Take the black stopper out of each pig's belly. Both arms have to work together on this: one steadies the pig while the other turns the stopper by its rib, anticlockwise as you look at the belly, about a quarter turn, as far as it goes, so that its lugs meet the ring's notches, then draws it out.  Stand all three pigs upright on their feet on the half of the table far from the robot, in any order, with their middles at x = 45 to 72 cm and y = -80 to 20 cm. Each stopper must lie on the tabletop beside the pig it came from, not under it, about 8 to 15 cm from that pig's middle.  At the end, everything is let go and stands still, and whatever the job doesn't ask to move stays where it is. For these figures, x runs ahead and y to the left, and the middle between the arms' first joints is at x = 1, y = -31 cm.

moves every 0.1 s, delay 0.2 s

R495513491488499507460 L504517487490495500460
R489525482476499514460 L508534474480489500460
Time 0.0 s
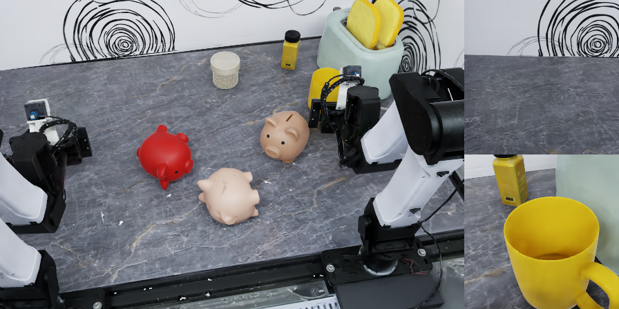C549 R559668435493534594600507505094 L407659409477514596597504522094

R483513482473498522460 L527533463478491501467
R479496486475498526460 L538527458479493502487
R478487487475498529463 L545522457480495503493
R478486486473498531482 L545520457480495504500
R479488484471498532500 L544518460480495506500
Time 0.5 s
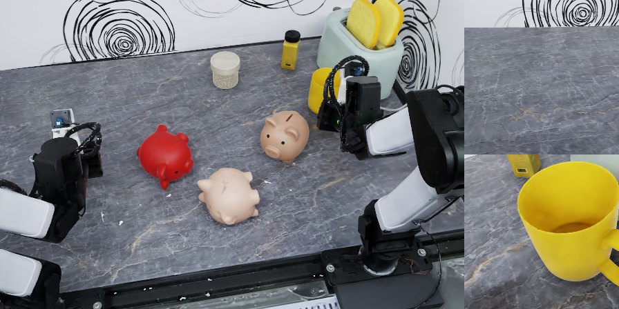C549 R555668432484549586596526503020 L422663400479527594598507520043

R478488483470498532500 L544512462482496507500
R479486484473498531500 L546507465485497508500
R480481487475498529500 L548506467486499510500
R484483490480498525500 L542504473489499510500
R486484493483499521500 L535500478492499509500
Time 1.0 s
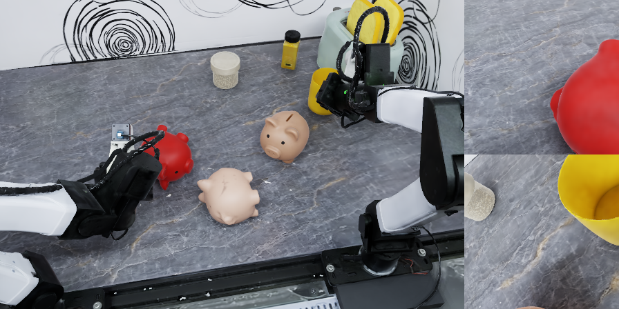C549 R549660431465561572583556493008 L448666388487544589599511509043

R489490494487499515500 L519499485496497507500
R491491496491499511500 L510498490498497506500
R494493497494499507500 L499498494499497506500
R496494499497499505500 L495497497500497505500
R498495500499499503500 L493496499501497505500
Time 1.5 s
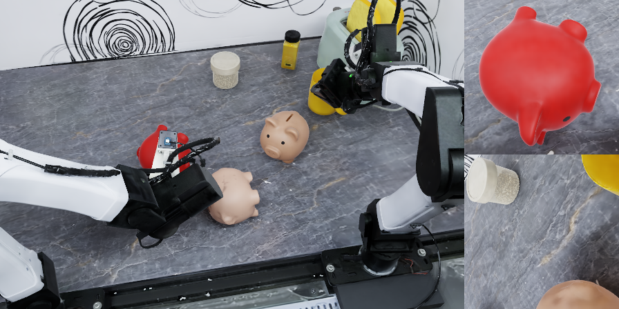C549 R545655429451563560568571481008 L467667380489553584599517502043

R498495501 L494496500502498505500
R499495501 L495496500502499504500
R499495501 L496495500502499504500
R499495501 L497496500501499504500
R499496502 L498497501501499503500
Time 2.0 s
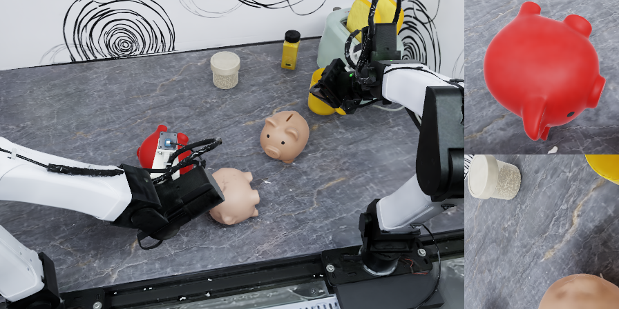C549 R544654429449563559567572480008 L466667379487553584598518504043

R499498501 L498499501
hold
hold
hold
hold
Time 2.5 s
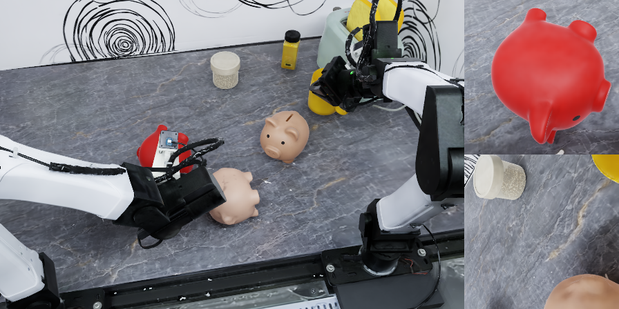C549 R544653429448562559566573481008 L466666380485551584598521505043

L504507509502502497500
L508513518505503494500
L503523522505503496500
L497529523503502498500
L496523521502502499500
L498517520501502498500
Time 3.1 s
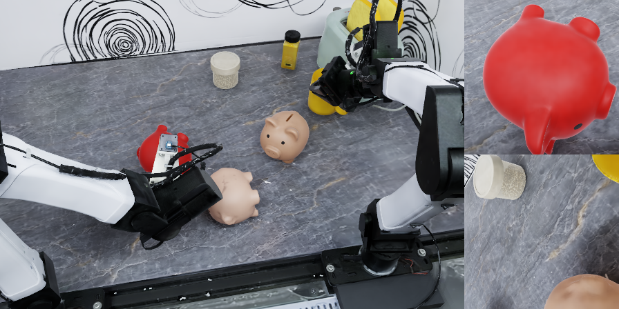C549 R544653429448562559566573481008 L465671383485549586598521505043

L502510515500502497500
L503507511499502497500
L503505505499503498500
L503504503499503498500
L502505501498502498500
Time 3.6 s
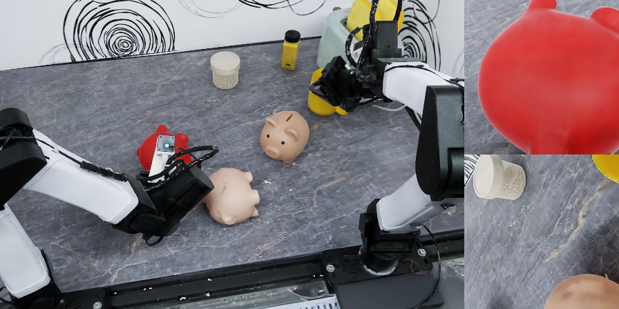C549 R544653429448562559566573481008 L462676389483548586597522507043

L502505501498502498500
L501506500498502498500
L501506500498502498500
L501505500
L501503500
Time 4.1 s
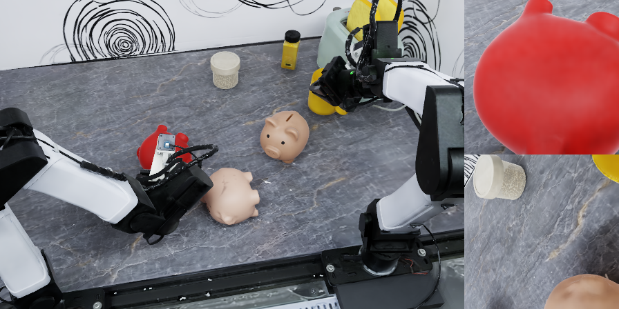C549 R544653429448562559566573481008 L463676389485548587598521506043

hold
hold
hold
hold
hold
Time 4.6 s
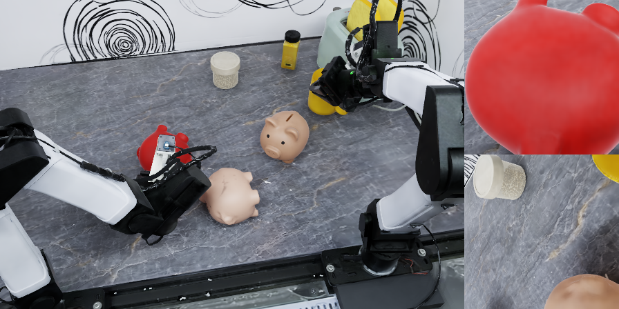C549 R544653429448562559566573481008 L463678389487549586598520504043

L499500500500499501460
L499499500500499501460
L499499500500499501480
L499499500500500501481
L499500500500500501481
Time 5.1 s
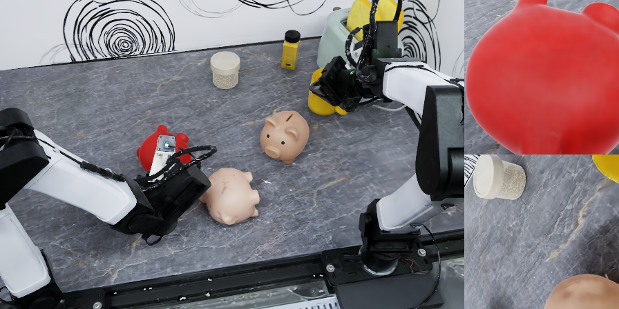C549 R544653429448562559566573481008 L463678389487549586598520504020

R493501490487503506500 L515485505503507498490
R485501481475506512500 L531469510505515495490
R476493479466507517500 L539456516511527491490
R467486478462506521500 L543443520518536485490
R464482479460507523500 L540441522523541484490
R463480478458507524500 L541442521526545485490
R464480477456507524500 L545442521528548485490
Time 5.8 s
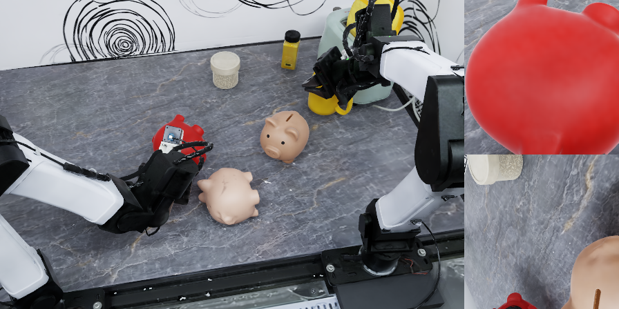C549 R539650427444568548555574460008 L468673392503547588597518487020

R464479478455507525500 L546440520529549484490
R465479480457507524500 L543445520528547485490
R465479481459506522500 L540448520527544486490
R468481482465505519500 L537446521526538487490
R472483484470503516500 L535442521525533487490
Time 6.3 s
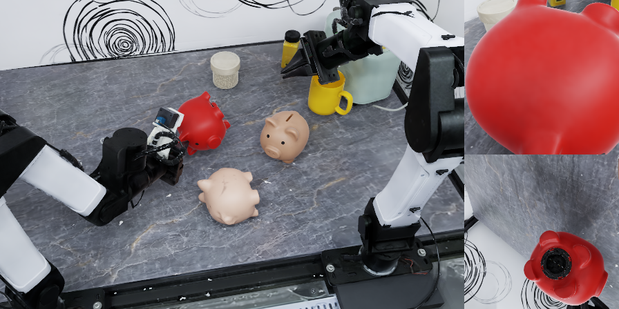C549 R526639425427565522528557423008 L474666404549530582583511445020

R479487486478502512500 L529445514523525489490
R483490489483500509500 L523453509519519491490
R489494490489500506500 L517463501515514493490
R492497492492499504500 L513469498513510494490
R494499493494499503500 L510472497512507495490
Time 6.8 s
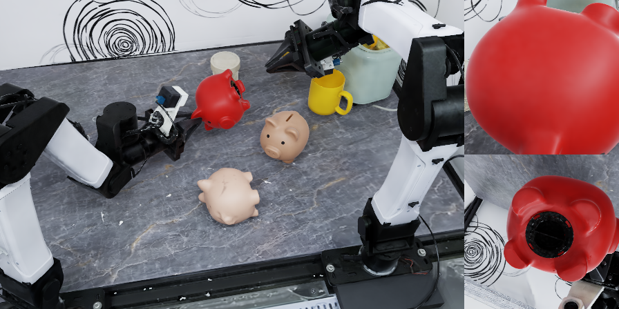C549 R518634422418557510517539410008 L482659414572514568567512427020

R495499493495498502500 L508472498512505495490
R495499493496498502500 L507472499511505495490
R495499493496498502500 L507473499511505495490
R496500495496498502500 L506475500510504496490
R498500497497499501500 L504480500508502496490
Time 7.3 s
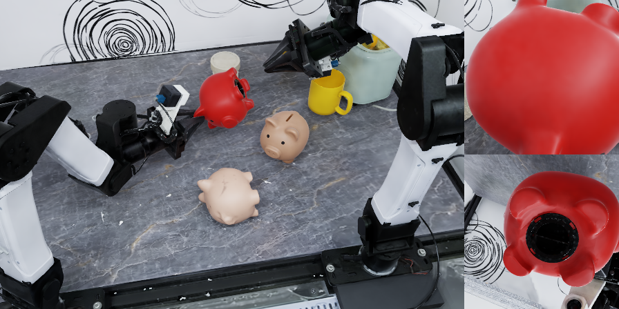C549 R517633422418556508516537408008 L483657413575512566564513424020

L502487500505501498490
L500493500
L500497500
hold
hold
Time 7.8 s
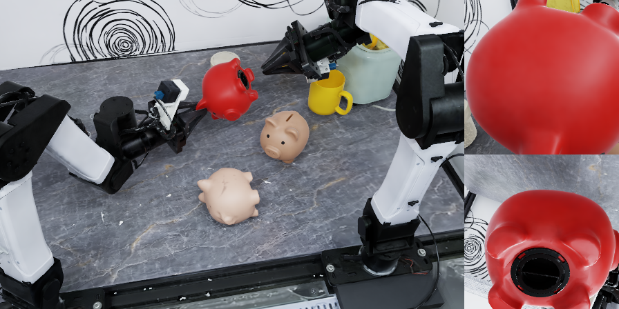C549 R516633421417555505516533407008 L485652413577504563562517423020

hold
R496502502520488500500
R493503504540476499500
R490506505555466498500
R489510505562461498500
R489514503562460498500
R489516503562460498500
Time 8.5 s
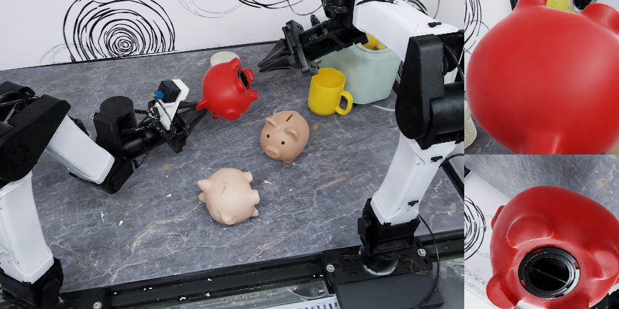C549 R514633421416554505535561428008 L485651413577504563562517423020

R490515502556464498500
R491513502551467498500
R493511502539475499500
R494511502529481499500
R496510501519488500500
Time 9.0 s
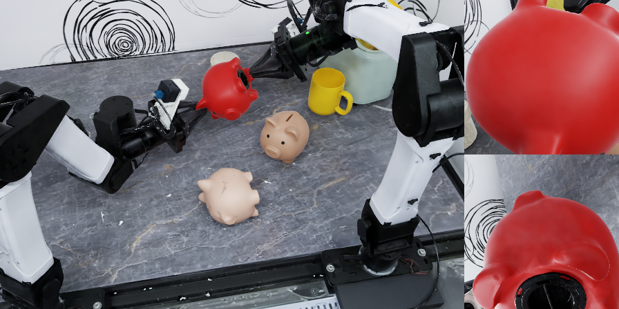C549 R510636422415553503553585499008 L485651413577504563562517423020

R497510500512492500500
R499509500507495500500
R500508500504497500500
R500508501503498500500
R500507501
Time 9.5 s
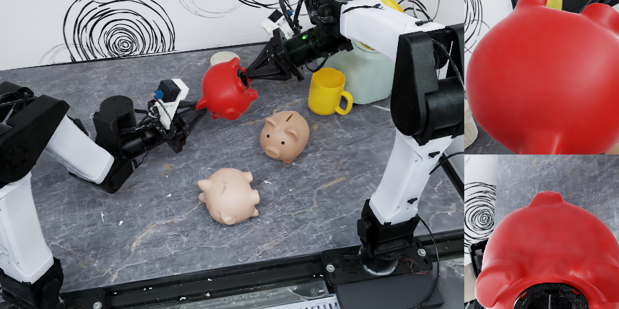C549 R509637422415553502552582522008 L485651413577504564562517424020

R500506500
R500504500
hold
hold
hold
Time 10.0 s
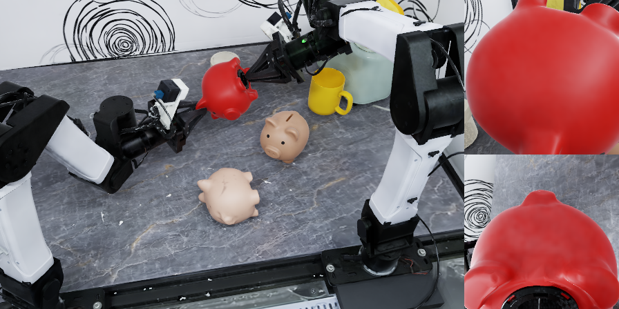C549 R509639422415553502552582524008 L485651413577504564562517424020

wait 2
R498500501
R495500502
R494501501
R494501501
R497501502
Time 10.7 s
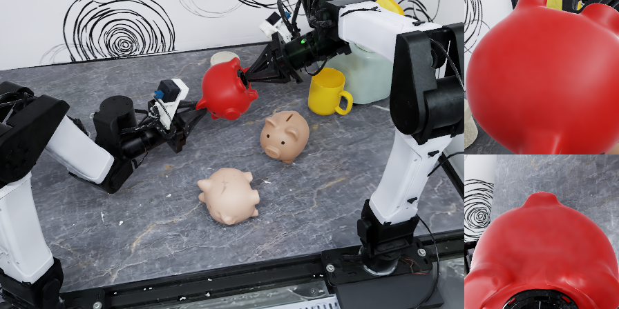C549 R508639422415553502552582525008 L485651413577504564562517424020

R498502502
R499503501
R498503501
R498503501
R498502502
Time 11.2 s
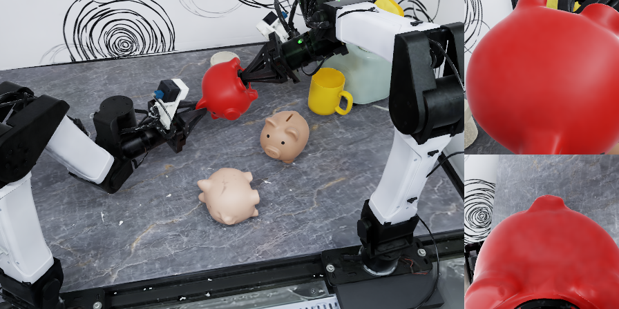C549 R507639422415553502551582526008 L485651413577504564562517424020

R498503502
R498504502
R497504501
R497505500
R497504500
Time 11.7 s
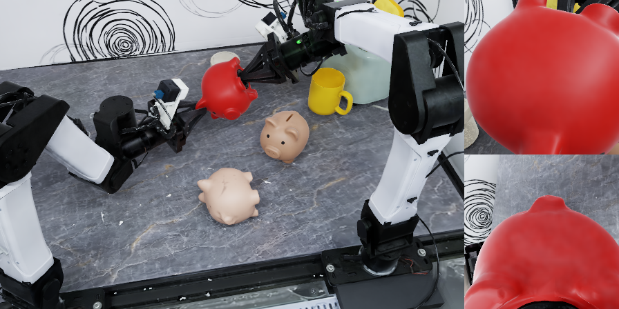C549 R506640422415552502551582526008 L484651413577504564563517424020

R497504500
R497503499
R498503499
R498503499
R498503499
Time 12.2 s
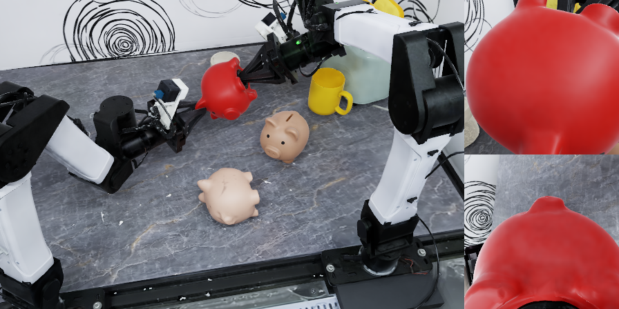C549 R506640423415552502551582526008 L484652414576504564563517424020

R499503499
R499503498
R500502498
R500502498
R500502498
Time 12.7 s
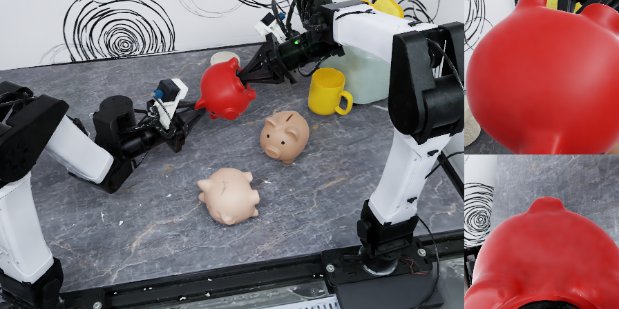C549 R505640423415553503552582525008 L484652414576505564563517424020

R500502498
R500502498
R500502498
R500502498
R500502499
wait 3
L500498500
L500498500
R501501499 L500498500
R501502500 L500498500
R502502500 L500498500
R502502501
R502502501
R502502501
R502501500 L500498500
R502501500 L501498500
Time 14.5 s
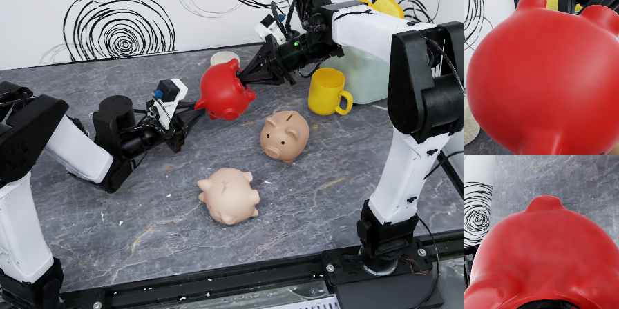C549 R505641423415553502552582524008 L484652414576505564563517424020

L501498500
L500498500
L500498500
hold
R501498502 L499503502
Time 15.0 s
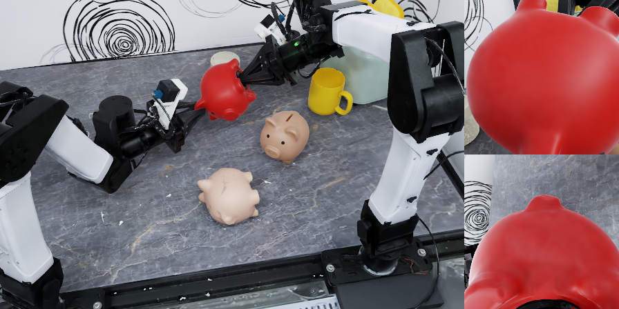C549 R506641423415553502552582525008 L484652414577505564563517424020

R501498502 L499504502
R501498502 L499503502
R501498502 L499503502
R501498502 L499503502
R501498502 L499503502
R500498502502499500492 L499503501
R500498502504498500492 L499503501
R500498502512493500500 L499503501
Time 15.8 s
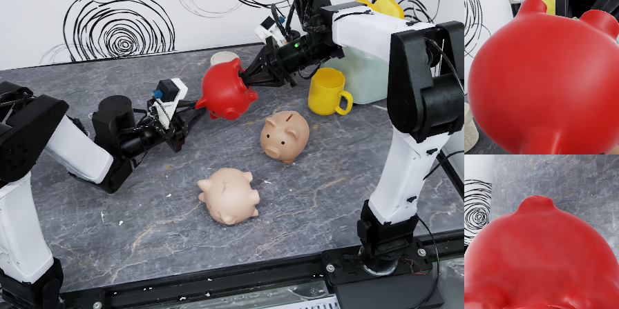C549 R506642422415553501552582524005 L484651413578503563562518423020

R500498502519489500500 L499504501
R500498502533481499500 L499503501
R500498502544474499500 L499503501
R500498502556467499500 L499503501
R500498502564462498500 L499503501
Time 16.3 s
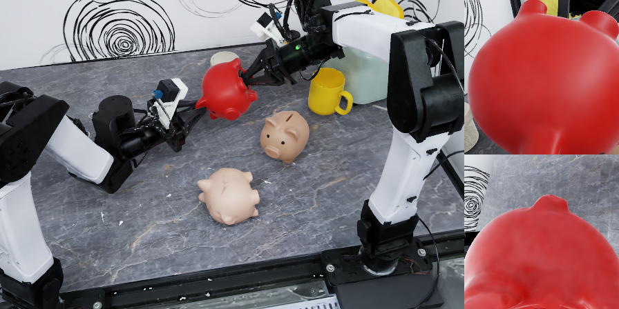C549 R506642422415553501548575546001 L484651413577503563562518423020

R500498502567460498500 L499504501
R500499502569459498500 L499504500
R499499501564462498500 L499503500
R499499501559465498500 L499503500
R499499501548472498500 L500503500
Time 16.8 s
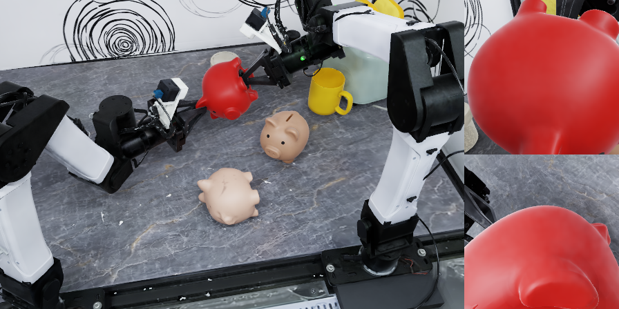C549 R506642423415553501514519597001 L485650413577503563562518423020

R499499501539477498500 L500503499
R499499500527484499500 L500503499
R499498500518490499500 L500503499
R499498499511494499500 L500502499
R500499499508495499500
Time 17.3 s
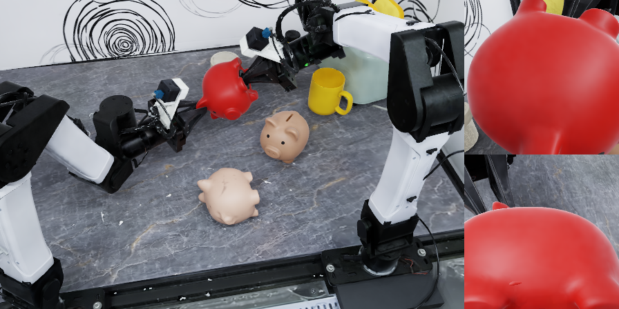C549 R506641424415553502484471595001 L485651413577503563562518423020

R502498497506495499500
R504497496505496499500
R508494494504496499500
R512491493503495499500
R518485495504496499500 L498499501
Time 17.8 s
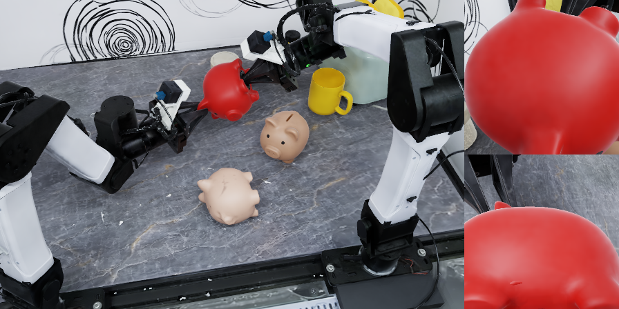C549 R506642423415553501481468593001 L485651413578504563561519423019

R524481497504497500500 L496500503
R526479502506499500500 L494502505499497499490
R528479507507501500500 L491504507498495500490
R525482511507502499500 L490508509497494501490
R514486505505501499500 L500507500
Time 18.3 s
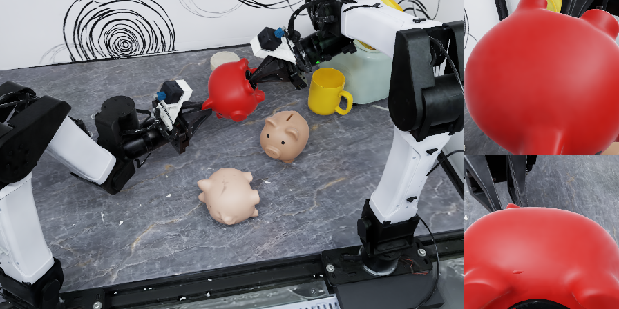C549 R511638421415553497478469592001 L486649412579501561560518422019

R506489502503500499500 L509506492501504503490
R503492501 L510505491501505503490
R501492502 L508504492501505503490
R501492504 L507503493501505502490
R501492504503501500500 L505502495501504501490
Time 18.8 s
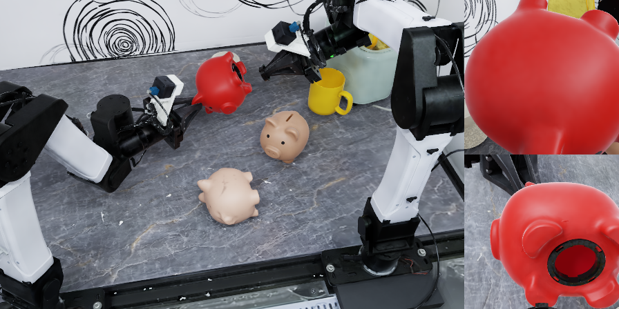C549 R517636422415553500478466591001 L482650416574503567566515427019

R501492504503501500500 L503501497
R501493504 L502501498
R501495503
R501496502
R501499501
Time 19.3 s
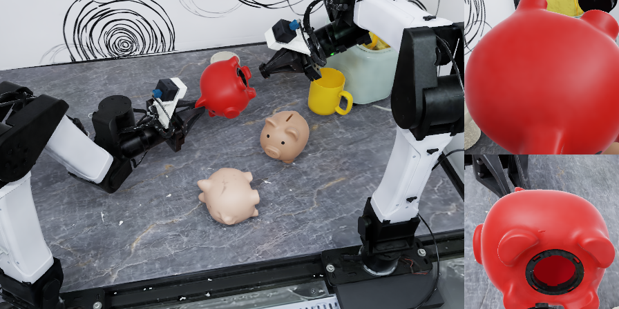C549 R516634423415553501478464591001 L484651414577504564563517424019

hold
L500498500
L500498500
L500498501
hold
hold
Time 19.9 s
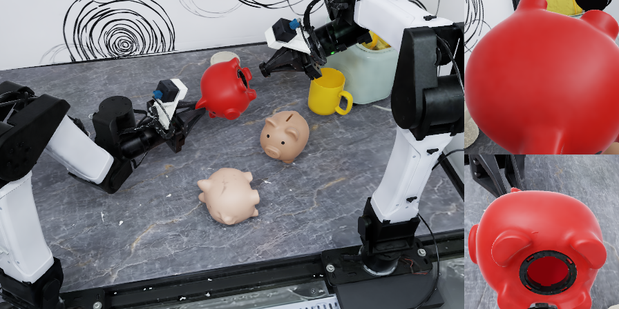C549 R517634423416554501478464591001 L484651414577504564562517424019

hold
hold
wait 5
L495514503500499513490
L489529506500498525490
L482529510502497535490
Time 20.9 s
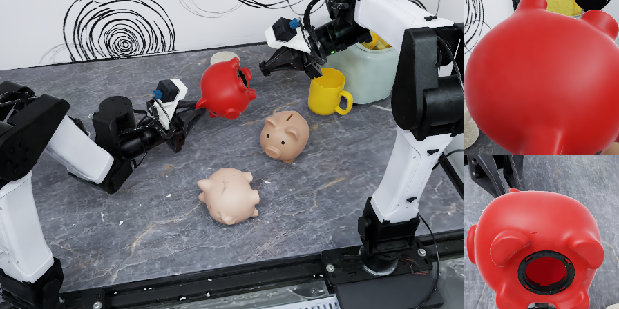C549 R517634423416554502479464591001 L484651414577503564562517424019

L476517514506497539490
R495508513495512497500 L471503519510497541490
R490517528490523494500 L470500519511498543490
R482530530484531491500 L470504517509499545490
R474539528480534490500 L469509514507499547490
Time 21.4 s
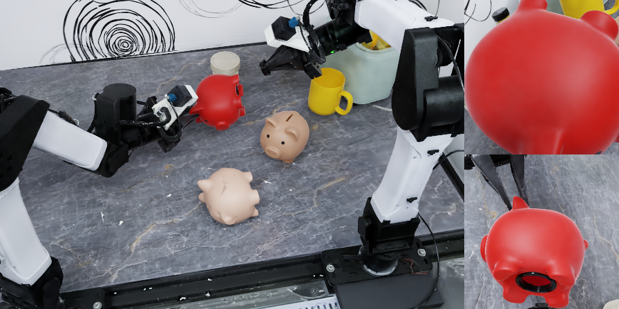C549 R517634424416554503481464591001 L480659417571526566554541426019

R471544525477537489500 L468509513506500547490
R472545526476539489500 L467506513506500547490
R473548527475541488500 L467503513506501547490
R474555526473541487500 L467501514505501547490
R474555524474541486500 L467503513504501547490
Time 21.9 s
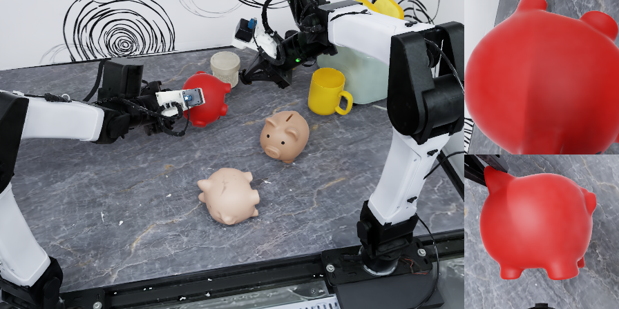C549 R507647431430569519517490598001 L470659426548552571519573434019

R474548525476541486500 L467507513502501548490
R474545523477541485500 L468512512499502549490
R476547519476540484500 L469513511498502549490
R478551515475539483500 L471509512498502547490
R480553511474538483500 L472506512498502545490
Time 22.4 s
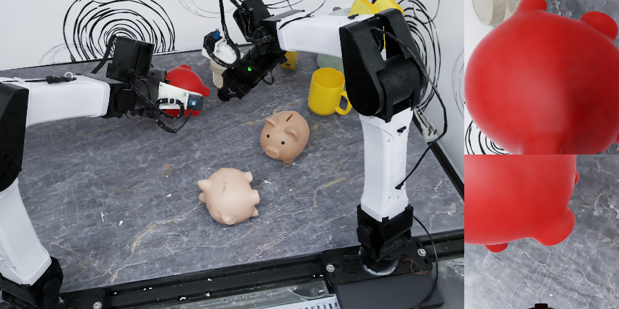C549 R496664437450584520555512583001 L461658433521562575481578441019

R478549513478534485500 L476505513498502539490
R475545516482529488500 L478505514498502535490
R481540512488521491500 L478510511498500527490
R487537507491515493500 L479514509497499521490
R497534497493508493500 L484514504497499514490
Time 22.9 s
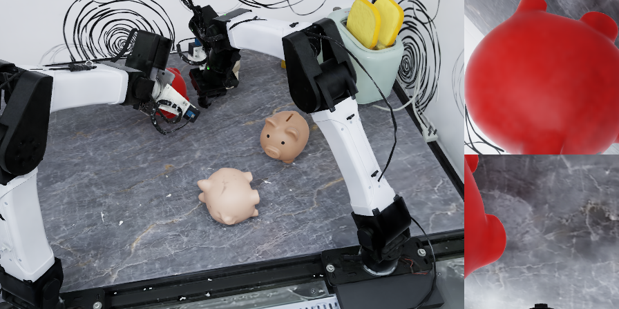C549 R483679447471595513585520548001 L455660440493565576444560443019

R500530495495504494500 L489512502498499508490
R501525493497501495500 L493506501500499505490
R500523493498500495500 L493504500500498503490
R500522493498499496500 L493505498499498503490
R500522494498499496500 L493507496498498503490
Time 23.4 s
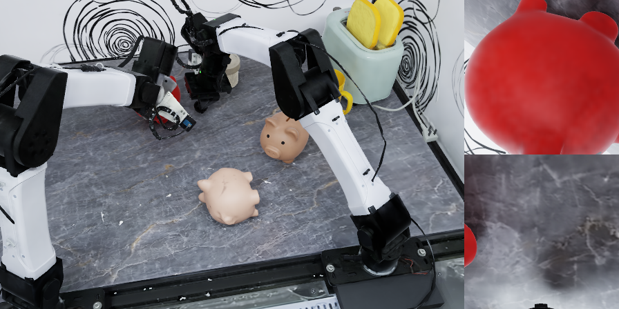C549 R480686449475596510592520535001 L452666442484565575434550443019

R499521494498499496500 L493507496497498503490
R498519495499499496500 L493507496497498503490
R498519495499499496500 L493507495497498504490
R498519495499498496500 L493507495497498503490
R498518496499498497500 L493505496497499503490
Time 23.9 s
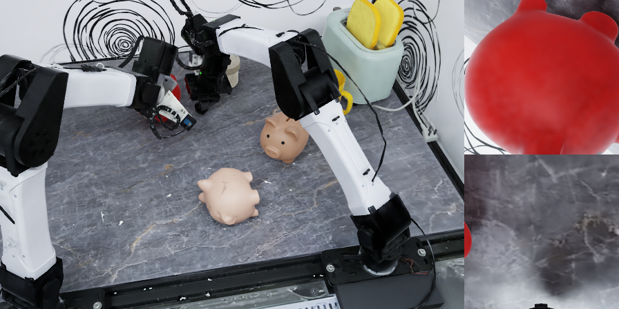C549 R481686449476597510592520534001 L452665443484564575435550444019

R499512497 L494505496497499502490
R500505500 L495505496498499502490
L496504497
L497503498
hold
